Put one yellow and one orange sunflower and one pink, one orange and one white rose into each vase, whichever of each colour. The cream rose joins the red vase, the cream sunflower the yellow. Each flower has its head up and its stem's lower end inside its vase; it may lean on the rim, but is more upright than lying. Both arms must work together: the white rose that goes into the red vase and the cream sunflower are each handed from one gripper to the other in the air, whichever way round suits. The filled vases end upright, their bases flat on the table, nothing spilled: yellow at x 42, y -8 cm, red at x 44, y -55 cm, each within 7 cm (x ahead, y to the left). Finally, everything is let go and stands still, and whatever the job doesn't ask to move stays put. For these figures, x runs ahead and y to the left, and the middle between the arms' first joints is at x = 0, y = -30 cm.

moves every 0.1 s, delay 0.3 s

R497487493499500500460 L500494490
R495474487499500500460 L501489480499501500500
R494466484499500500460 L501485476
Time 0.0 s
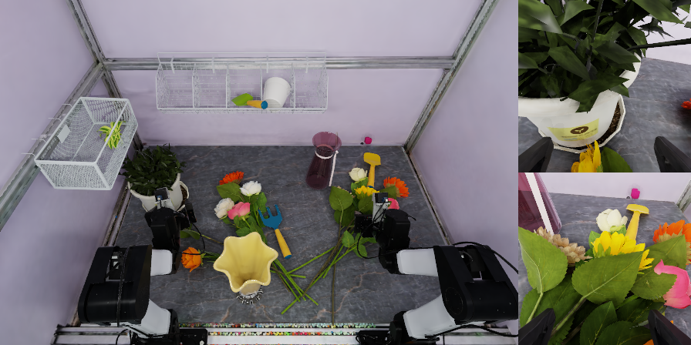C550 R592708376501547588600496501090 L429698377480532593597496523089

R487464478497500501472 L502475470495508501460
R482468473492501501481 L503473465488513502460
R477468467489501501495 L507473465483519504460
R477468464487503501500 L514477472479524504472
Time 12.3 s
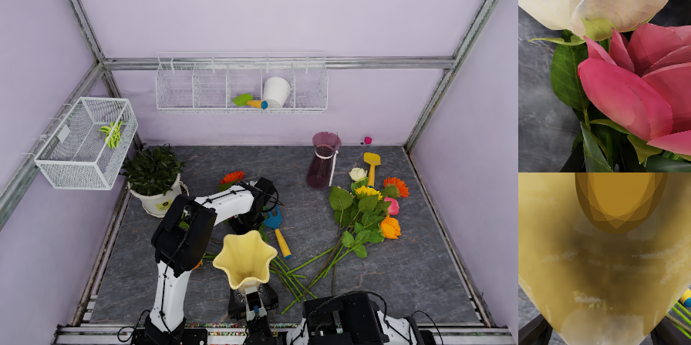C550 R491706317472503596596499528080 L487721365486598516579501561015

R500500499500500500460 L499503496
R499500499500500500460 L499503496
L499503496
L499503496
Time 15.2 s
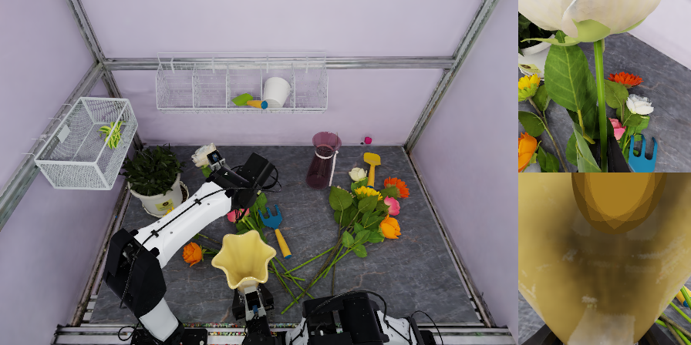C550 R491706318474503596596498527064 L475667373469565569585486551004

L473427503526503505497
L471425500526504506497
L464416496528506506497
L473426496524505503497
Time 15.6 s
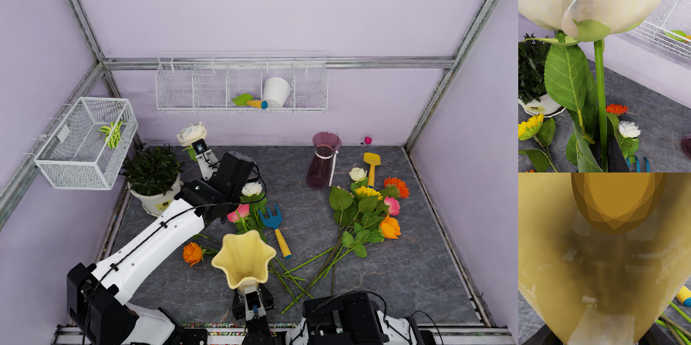C550 R491706318474503596596498527064 L468648373472545585590481539004

L476423493524507503497
L478424492523510505497
L471418489525511508497
L480430488522509505497
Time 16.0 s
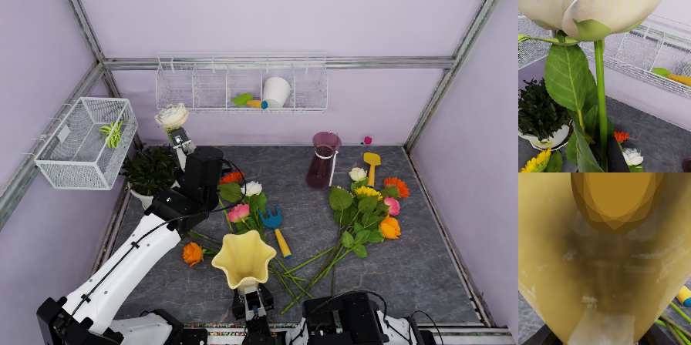C550 R491706318474503596596498527064 L459632372473526593593480532004

L484425484523511506497
L486421482523513508497
L487431484520510506497
L487417476524512506497
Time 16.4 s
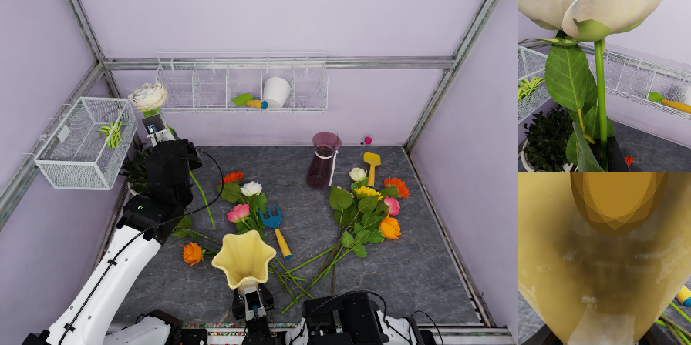C550 R491706318474503596596498527064 L449617371477510597595483524004

L496431477521511504497
L492422473523512507497
L492413467526513510497
L495423469523511508497
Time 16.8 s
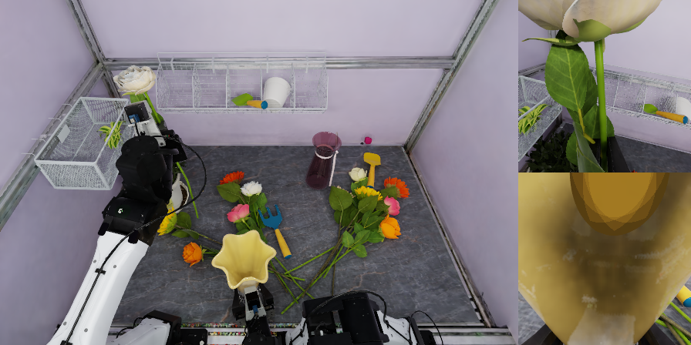C550 R491706318474503596596498527064 L444605371484500599598488516004

L498417465525512510497
L501414464526515513497
L500427468522511511497
L508444472518510508497
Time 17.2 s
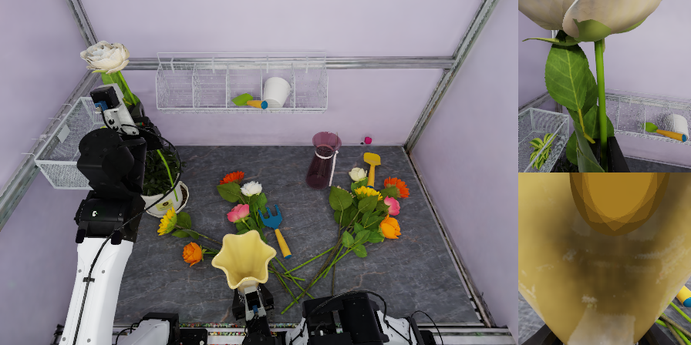C550 R491706318473503596596498527064 L437590367490486599599492509004

L518465478513510506497
L514473481510507504497
L510473481510504503497
L508474481510503502497
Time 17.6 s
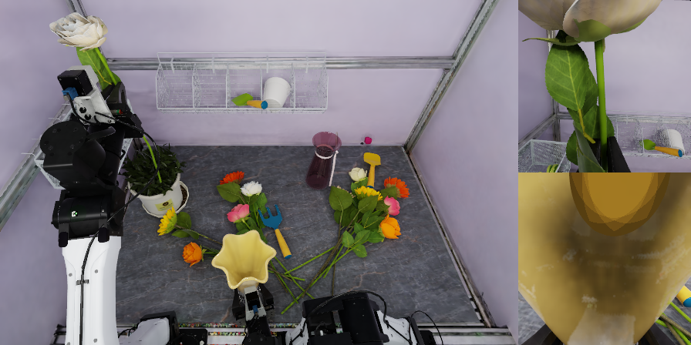C550 R491706318473503596596498527064 L434577364498474596600498501004

L506475481510502502497
L504478483508501502497
L502485488505500501497
L501493495
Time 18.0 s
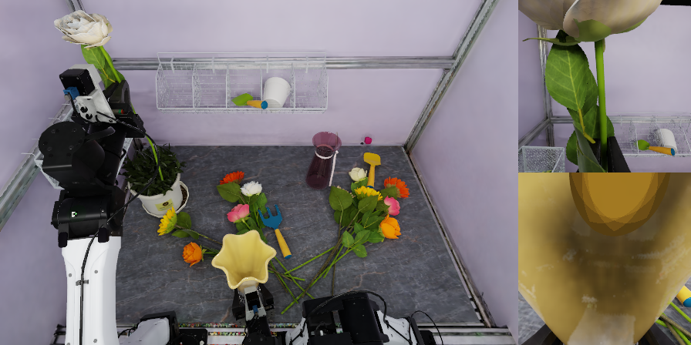C550 R491706318473503596596498527064 L436575363503471596600500497004

L499503502
L498507506
L497508506
L498507505
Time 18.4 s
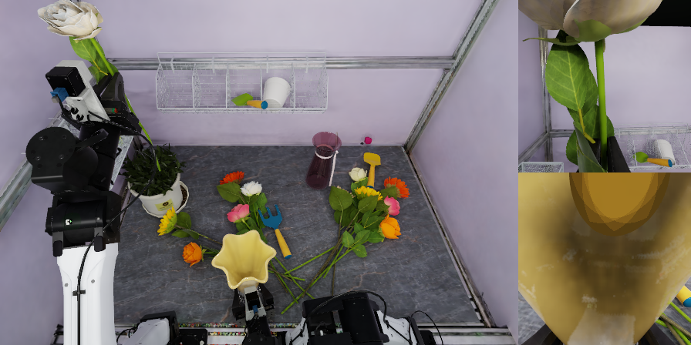C550 R491706318473503596596498527064 L438568358505463593600502496004

L498507505
L499507504
L499505503
L499504503
L499503502
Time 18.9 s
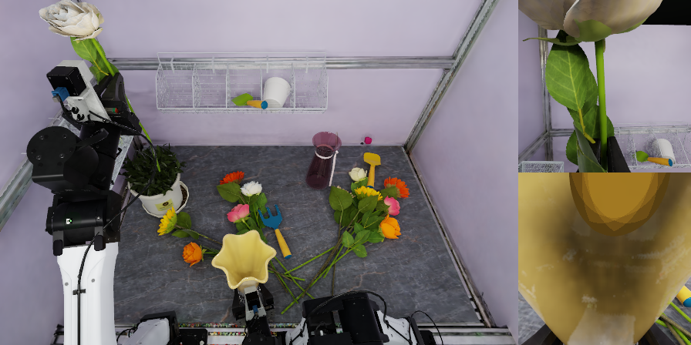C550 R491706318473503596596498527064 L438569358505464593600502496004

L499502501
hold
hold
hold
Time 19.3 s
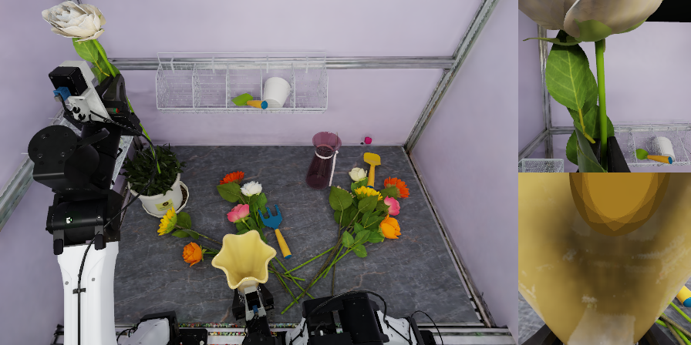C550 R491706318473503596596498527064 L437570359504465594600502496004

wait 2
R500498500500500502490
R500496500500500505490
R500494500500500507490
R500492500499500508490
R500484500499500510490
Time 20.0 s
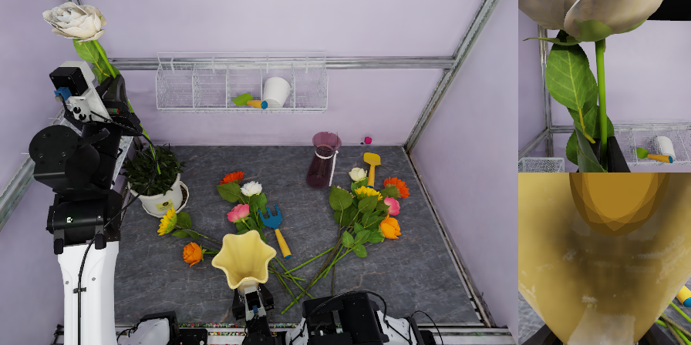C550 R491706318473503596596498527064 L437570359504466594600502496004

R500477500499500511490
R499461501499500511490
R499446502499500511490
R496428508499500512490
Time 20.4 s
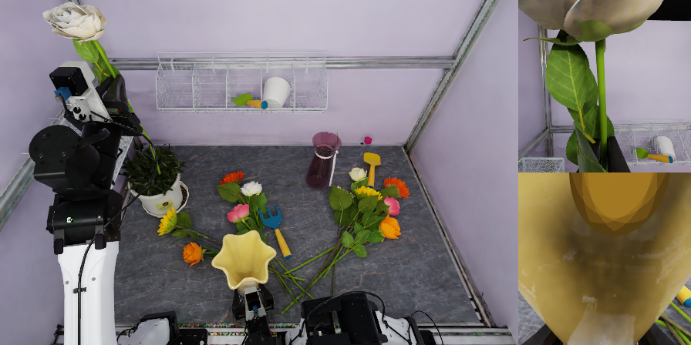C550 R491706318473503596596498527064 L437570359504466594600502496004

R493413515499502515490
R496423515499503517490
R489429527500504518490
R482434537501504518490
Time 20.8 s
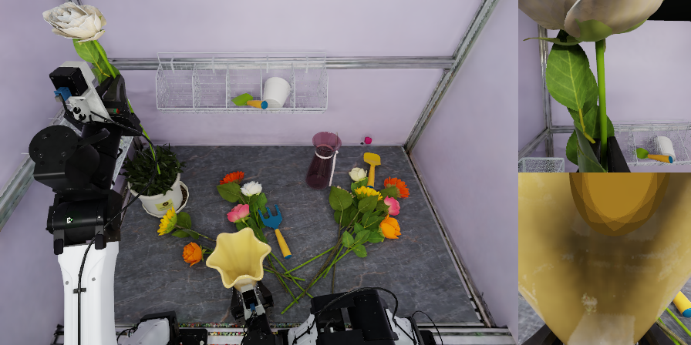C550 R490701318470505595595493531064 L437570359504466594600502496004

R477439544502503517490
R476440545502503520490
R478447540503502520490
R476455537503501518490
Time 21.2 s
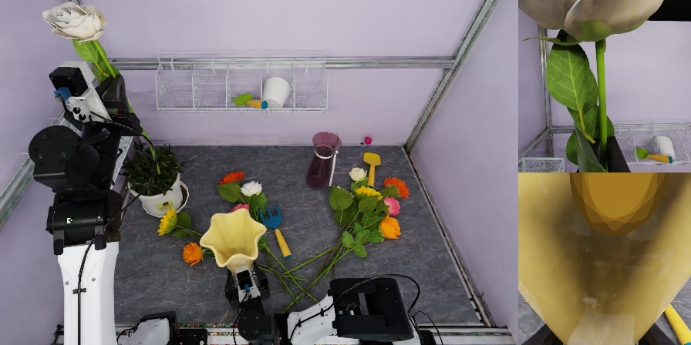C550 R486691327471505596595494529064 L437570359504466594600502496004

R475459537503500517490
R475456536504499518490
R476451538505500520490
R477445540506501522490
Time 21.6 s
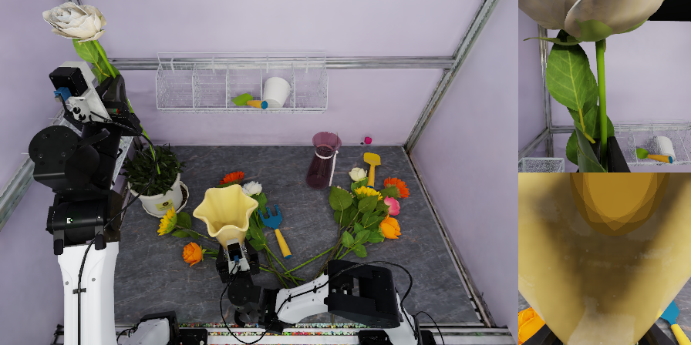C550 R480687341474505596596495526064 L437570359504466594600502496004

R476441538506501523490
R476439539507501524490
R477437539508501524490
R478436539508501524490
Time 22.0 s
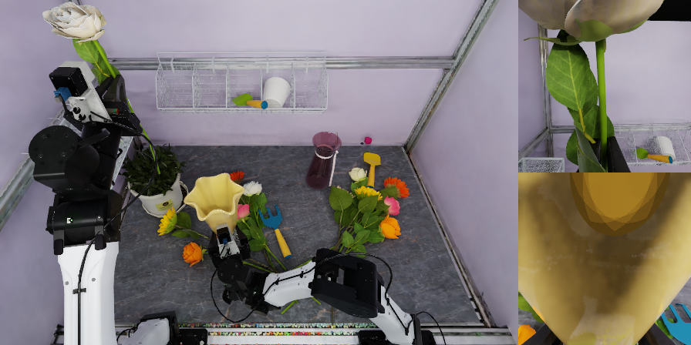C550 R473690353473507596596492527064 L437570359504466594600502496004

R479435539509501523490
R485433527509501523490
R491431514509501524490
R497428505509501524490
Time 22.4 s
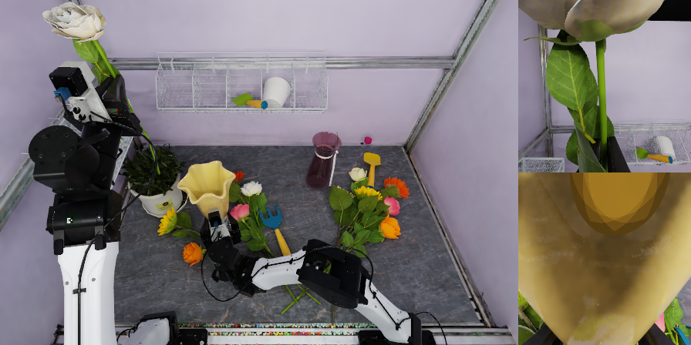C550 R466692366474508596596493527064 L437570359504466594600502496004

R497425501510501525490
R497423501510501526490
R498422501510502527490
R499425501510502527490
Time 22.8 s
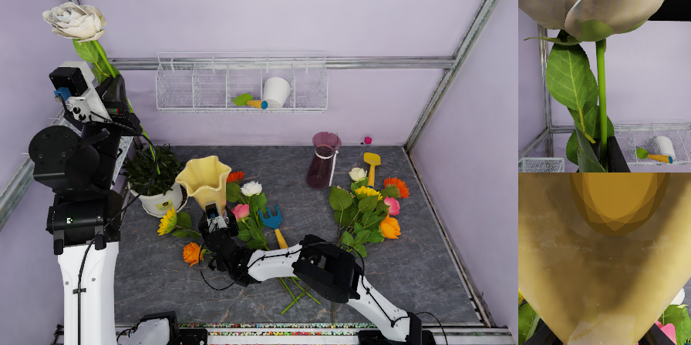C550 R465694371474510596596490527064 L437570359504466594600502496004

R494431513510502525490
R492439520509502522490
R488455530508502519490
R486482537506501513490
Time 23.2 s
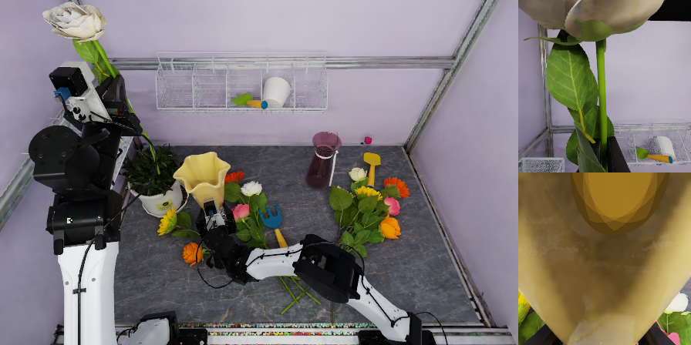C550 R463689372473507596596495527064 L437570359504466594600502496004

R489520536503501506490
R491551531
R492565518499498496490
R491559509500496498490
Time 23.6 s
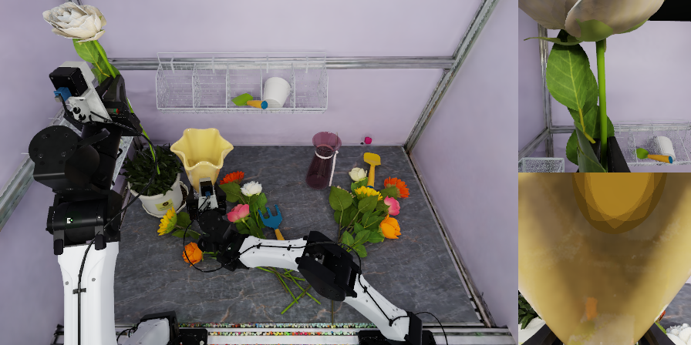C550 R458669379476493597596512524064 L437570359504466594600502496004

R491542501501495501490
R491526498503495505490
R493514498505495508490
R495510499505496510490
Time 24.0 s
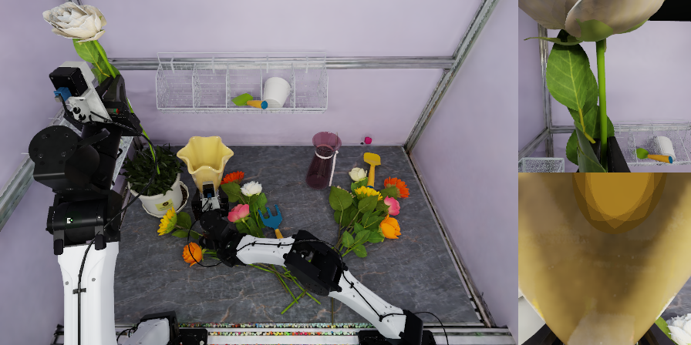C550 R459689387480499598598505520064 L437570359504466594600502496004

R496509499505496510490
R496508499505497510490
R496507499505497510490
R497505499505497509490
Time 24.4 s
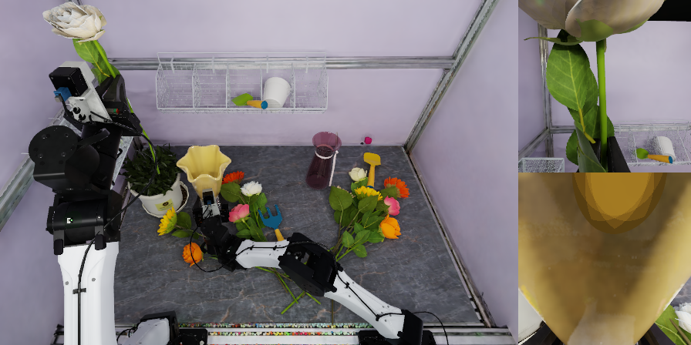C550 R458697386478500598598503522064 L437570359504466594600502496004

R497506499504497508490
R497507499503497506490
R497511499502497504490
R497514499501497501490
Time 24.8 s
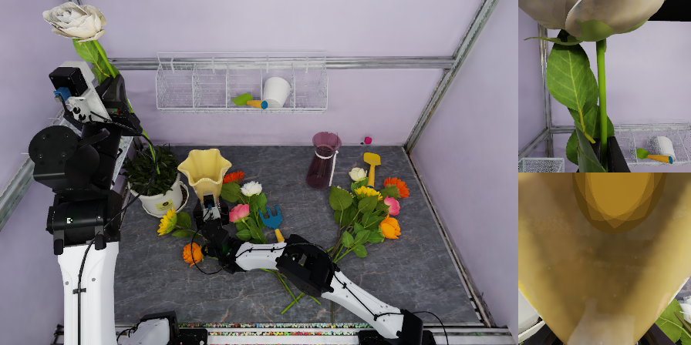C550 R457700387478500598597503522064 L437570359504465594600502496004

R496515499500497500490
R496514499
R496515499500497500490
R496516499500497499490
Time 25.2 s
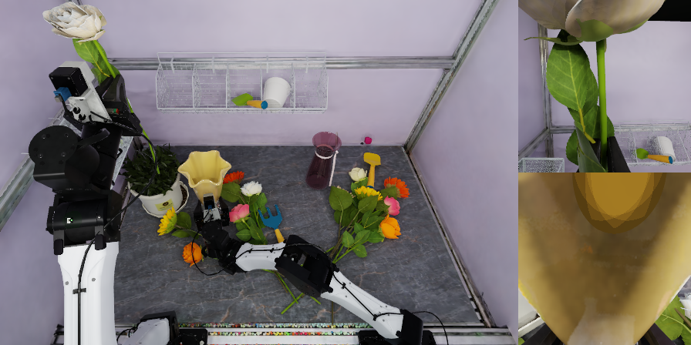C550 R458702386478501598598502522064 L437570359504465594600502496004

R497516499499497499490
R497516499499497499490
R497516499499498499490
R498513500
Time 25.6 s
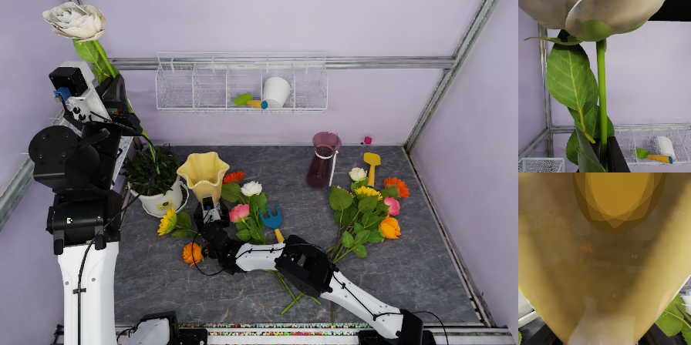C550 R457705386477504597597499523064 L437570359504465594600502496004

R498513500
R498513499
R499513499
R499513499
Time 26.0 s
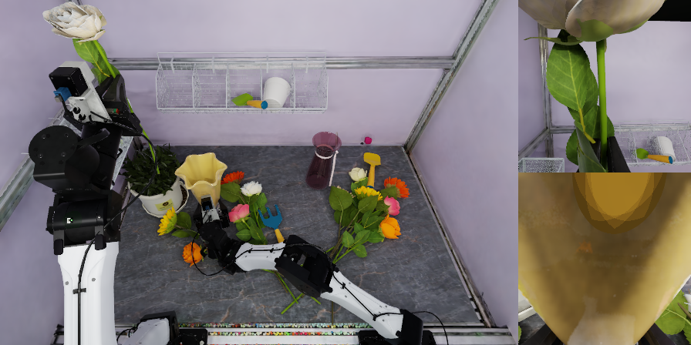C550 R457706386477506597597496523064 L437570359504465594600502496004

R499513499
R499513499
R499513499
R499512499
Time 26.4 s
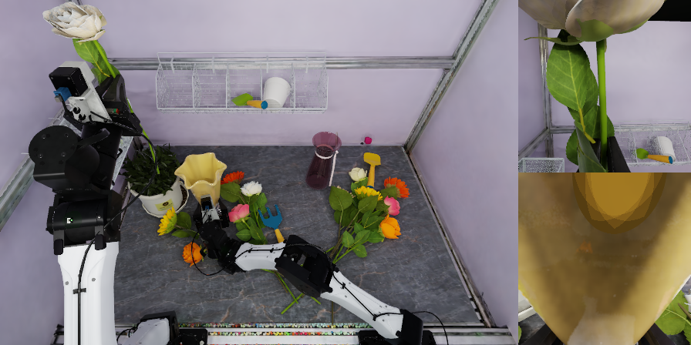C550 R457706386477506597597496523064 L437570359504465594600502496004

R500511499
R500511499
R500511499499499497490
R500511499499499497490
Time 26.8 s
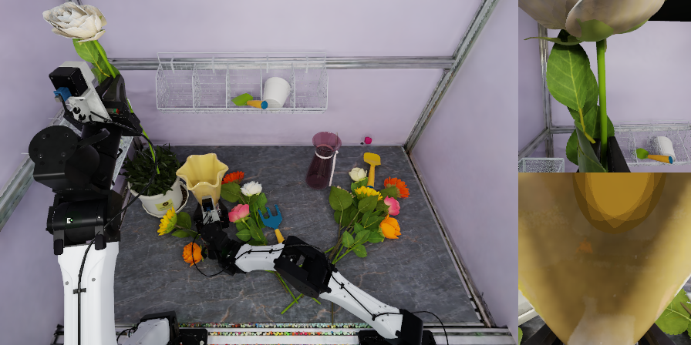C550 R457706386477503597597499523064 L437570359504465594600502496004

R500511499498499497526
R500511499498499497526
R500511499498499497523
R503519500497500493500
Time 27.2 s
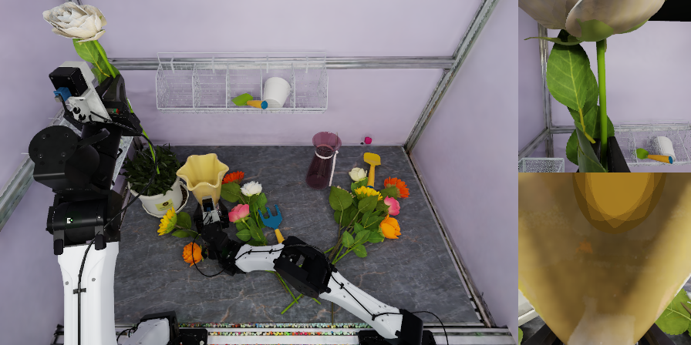C550 R457706386476502597597500524065 L437570359504465594600502496004

R504522500496501491500
R504522500496501491500
R504521500496501491500
R504518500497501493500
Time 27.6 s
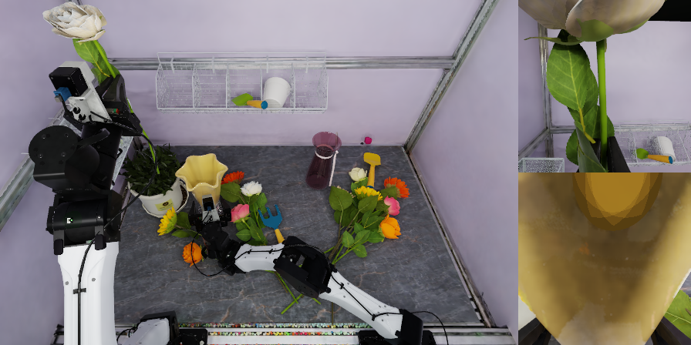C550 R455703386475499597597505525089 L437570359504465594600502496004

R504515500497501494500
R503509500499501496500
R504498492
R505488484
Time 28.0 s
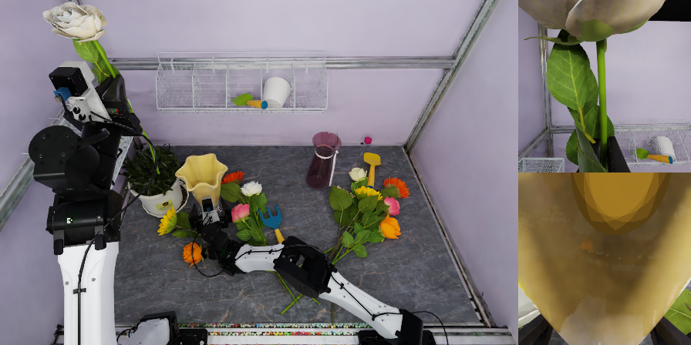C550 R456707386475503597597500525089 L437570359504465594600502496004

R508480473
R507472464
R511465463500500503500
R516457467499501505500
